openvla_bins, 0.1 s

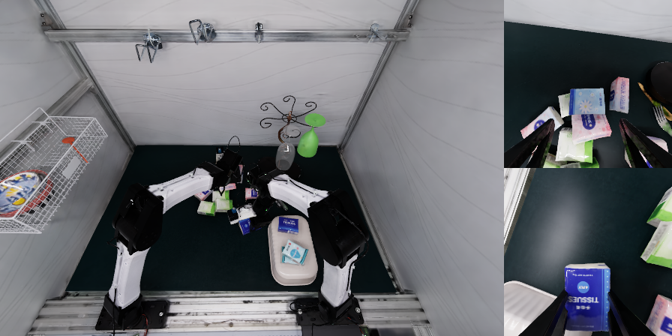R -8 213 758, -38 74 56, -37 -67 64, 43. L -124 29 874, -12 -4 99, 99 -13 11, 88. Camera 793, 0 -64 -77

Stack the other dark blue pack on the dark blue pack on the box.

139 121 120 131 134 136 108 128 128 128 128 128 128 254
